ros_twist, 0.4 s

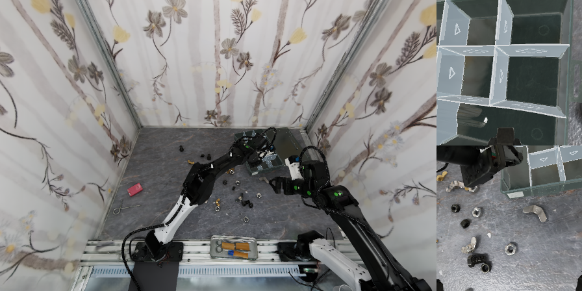R 230 -213 204, 58 32 -75, 20 -95 -25, 96. L 419 -150 96, 38 -41 -83, -91 -33 -26, 12. Camera -130 69 884, 63 -1 -77, 0 -100 2

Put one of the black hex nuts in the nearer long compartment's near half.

right_twist: {linear: {x: 0.000, y: 0.000, z: 0.000}, angular: {x: 0.00, y: 0.00, z: 0.00}}
right_gripper: {position: 0.096}
left_twist: {linear: {x: 0.000, y: 0.002, z: -0.091}, angular: {x: 0.11, y: 0.09, z: 0.00}}
left_gripper: {position: 0.000}
